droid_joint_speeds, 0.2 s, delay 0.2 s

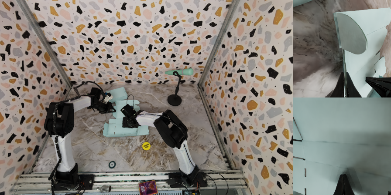R joints 46 120 78 -20 -2 44, 340 45 16, 32 35 -88, 9 -94 -34, 0. L joints -8 122 84 -33 36 -4, 438 147 45, 18 -63 -76, -23 -77 59, 1. Camera -142 -67 858, 66 -3 -75, -2 -100 1

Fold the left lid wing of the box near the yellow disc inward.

[0.00, 0.00, 0.00, 0.00, 0.00, 0.00, 1.00, -0.13, -0.05, 0.04, -0.07, -0.37, -0.19, 1.00]
